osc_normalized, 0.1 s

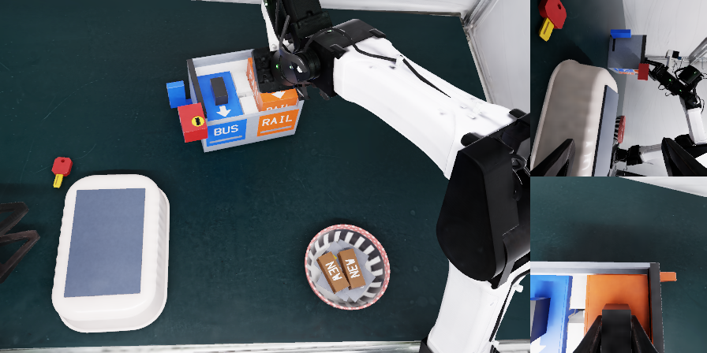R 476 -88 136, 57 14 -81, 23 -97 -1, 22. L 221 278 104, 60 -77 -22, 13 -17 98, 77. Camera 1 2 714, 43 -10 -90, -5 -99 9

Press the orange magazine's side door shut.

[-0.001, 0.002, -0.013, 0.000, 0.000, 0.000, 1.00, 0.000, 0.000, 0.000, 0.000, 0.000, 0.000, -0.75]
